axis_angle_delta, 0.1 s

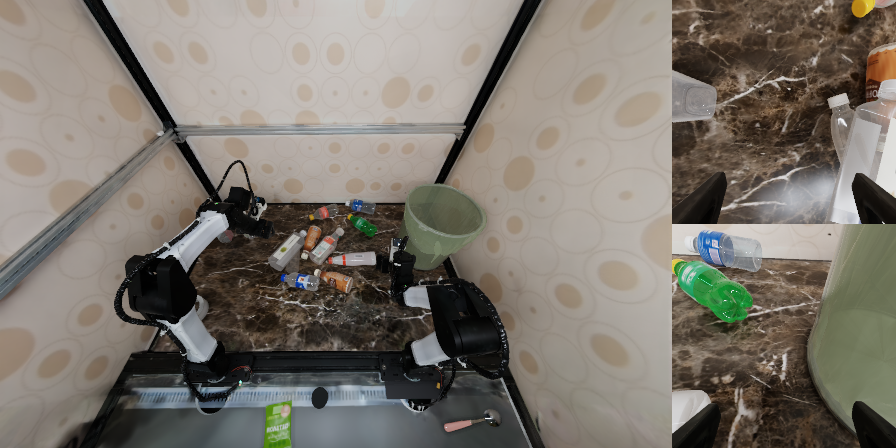R 382 -303 70, 88 -12 -47, -9 -99 9, 95. L 444 233 155, 41 -16 -90, -25 -97 5, 89. Camera -59 -59 799, 64 -1 -77, -1 -100 1

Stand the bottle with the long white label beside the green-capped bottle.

right position: 0.0 0.0 0.0; rotation: 0.52 -0.68 -0.51 0.1
left position: -2.5 -2.7 0.0; rotation: 0.48 0.74 -0.47 12.6; gripper: 8.9
